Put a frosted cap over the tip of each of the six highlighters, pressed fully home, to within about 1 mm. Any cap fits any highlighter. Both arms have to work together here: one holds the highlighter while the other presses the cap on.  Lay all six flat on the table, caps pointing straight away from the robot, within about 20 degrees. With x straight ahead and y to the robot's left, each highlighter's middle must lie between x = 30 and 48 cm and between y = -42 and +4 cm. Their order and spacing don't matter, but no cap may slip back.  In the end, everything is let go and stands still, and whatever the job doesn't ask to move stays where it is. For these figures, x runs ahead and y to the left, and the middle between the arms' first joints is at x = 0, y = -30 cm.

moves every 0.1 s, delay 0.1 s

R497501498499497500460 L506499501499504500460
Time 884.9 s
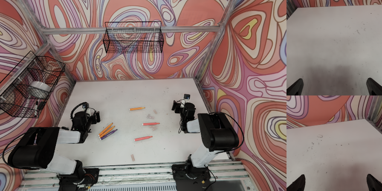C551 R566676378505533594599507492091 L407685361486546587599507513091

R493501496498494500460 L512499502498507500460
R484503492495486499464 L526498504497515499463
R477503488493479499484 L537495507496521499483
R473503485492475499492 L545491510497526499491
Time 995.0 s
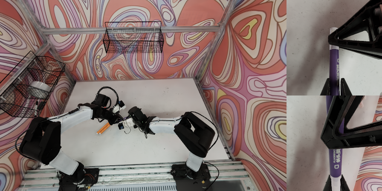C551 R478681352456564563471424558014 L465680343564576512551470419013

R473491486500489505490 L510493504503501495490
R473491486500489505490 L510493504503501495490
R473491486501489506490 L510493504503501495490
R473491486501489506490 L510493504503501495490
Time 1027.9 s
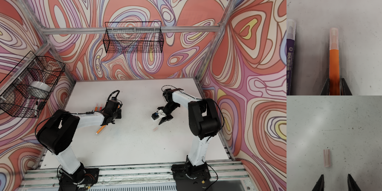C551 R522683340451582470445497583036 L450694368503575566600497498014

R500501492496500500500 L489505500501494504490
R500501495 L489504501501494504490
R500501497 L489505500500494504490
R500501498 L489505500500494504490
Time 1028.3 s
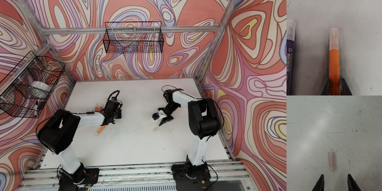C551 R522684338451581468445500584036 L450694368502575566600497499014

L490505499500495503490
L493503499500496502490
L495502499
L498501500
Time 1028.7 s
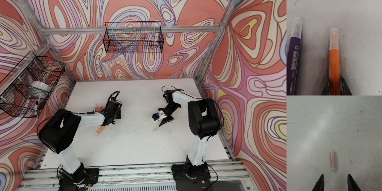C551 R523684338451581467445501584036 L448695368498575566600500504014

hold
hold
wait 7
R497506497502498498492 L500500499500501500514
R494512493504496495492 L500500499500501500512
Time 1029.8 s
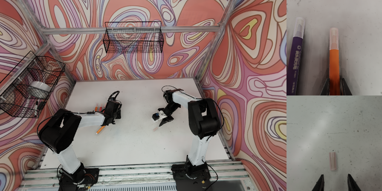C551 R523684338451581467445500584033 L448695368497575566600500505014

R491519490505494493500 L500486499500501500510
R489522491507493491500 L501472500
R494523498508496493500 L493466489500506500500
R498523504507499496500 L487460481501512499500
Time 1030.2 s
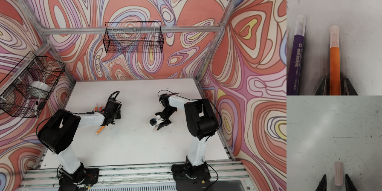C551 R519691332459584465439503579028 L447693367497576565600501504025

R501515509506501498500 L489467482502512499500
R500508510505501499500 L483483475500515500511
R500505507503500499500 L483495470498519501511
R501504504 L481498468498520501506
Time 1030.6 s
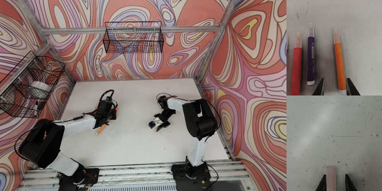C551 R519694333459586469439500580028 L441687359505576565600500492035

R502503503 L483491469501522500500
R502503502 L486488469503524499500
R501503502 L487491469502523499500
R501503501 L487492467502525499500
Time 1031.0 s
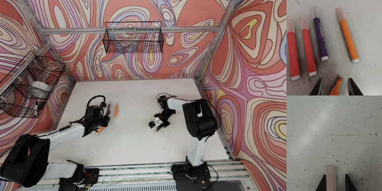C551 R519695333459586469439500579028 L433686349516576563597500476035

R501502501 L487494465501526499500
L488495465501525499500
L490496464501526499500
L492496462500527499500
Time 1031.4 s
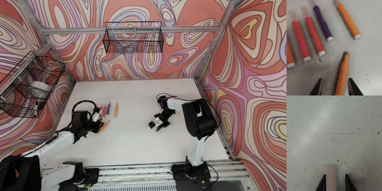C551 R520695333460586469439500579028 L426685340527576559591499459035

R499499501500500500493 L498497470500522499500
R499499501500500500493 L506497479500517498500
L511498487501513498500
L509497492501508497500
